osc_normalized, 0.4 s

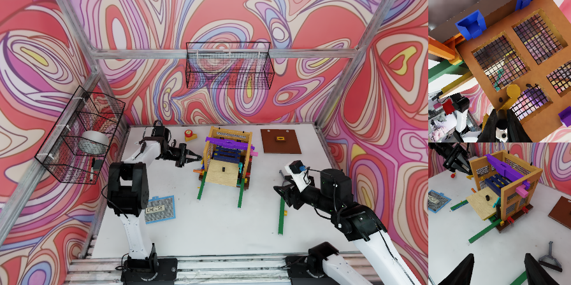R 218 -176 259, 66 55 -51, 63 -78 -1, 57. L 402 129 159, 7 -90 -44, 82 -19 54, 10. Camera -119 63 905, 63 -1 -77, -2 -100 -1

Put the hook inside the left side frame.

[0.000, 0.000, 0.000, 0.000, 0.000, 0.000, -0.23, -0.015, 0.006, -0.023, -0.049, -0.241, 0.011, 1.00]
